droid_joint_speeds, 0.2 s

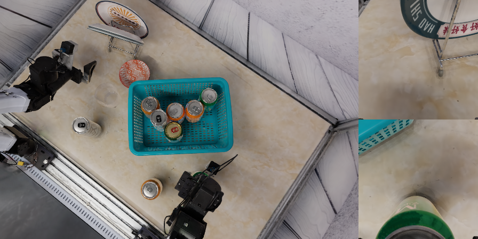R joints 6 68 43 -38 0 -1, 278 -276 108, 46 5 -89, 12 -99 0, 84. L joints 2 87 24 34 -6 0, 382 336 85, 87 13 -48, 11 -99 -6, 88. Camera 277 -188 960, 15 11 -98, 59 -81 0

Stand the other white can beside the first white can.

[0.13, 0.06, 0.75, -0.64, -0.08, -0.16, 0.03, 0.00, 0.00, 0.00, 0.00, 0.00, 0.00, 0.00]
